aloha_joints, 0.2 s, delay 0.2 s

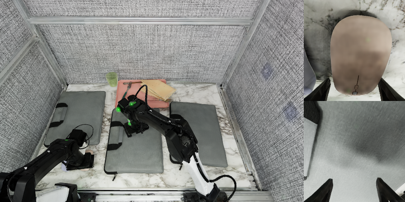R joints 46 130 115 -71 0 20, 315 28 76, 5 5 -100, 44 -90 -2, 68. L joints -6 70 31 -51 0 -12, 155 288 16, -1 0 -100, 11 -99 0, 75. Camera -116 -54 887, 63 0 -78, 0 -100 0
[-0.096, 1.218, 0.536, -0.893, 0.000, -0.208, 0.82, 0.804, 2.264, 2.002, -1.237, -0.005, 0.341, 0.74]

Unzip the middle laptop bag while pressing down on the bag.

[-0.113, 1.149, 0.657, -1.163, -0.003, -0.249, 0.83, 0.804, 2.264, 2.002, -1.237, -0.005, 0.341, 0.72]
